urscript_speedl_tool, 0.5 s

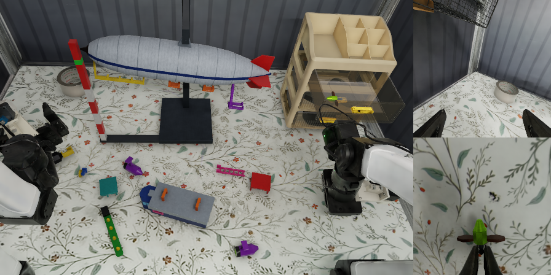R 338 655 338, 24 96 10, -6 12 -99, 5. L -384 544 484, -47 -3 88, 87 -19 46, 88. Camera 696, 4 78 63, 100 -5 0

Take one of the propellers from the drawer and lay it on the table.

speedl(in_tool([-0.005, 0.003, 0.025, 0.01, 0.00, -0.02]), a=5) # right
rq_move(255) # right
speedl(in_tool([0.000, 0.000, 0.000, 0.00, 0.00, 0.00]), a=5) # left
rq_move(0) # left
